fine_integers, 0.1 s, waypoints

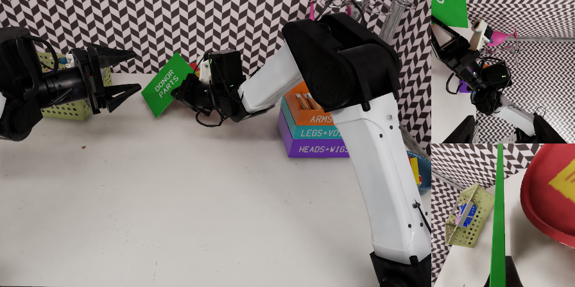R 514 38 71, 62 71 -33, 31 -61 -73, 4. L 367 105 207, 50 -86 -1, 2 -1 100, 60. Camera -157 -24 480, 76 -5 -65, -4 -100 3
51402,3784,7137,-20192,266,-9288,391,36717,10470,20702,15414,4281,4004,5967

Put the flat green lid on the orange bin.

49867,2838,11637,-19612,-26,-9715,0,36709,10473,20748,15412,4314,4049,6004
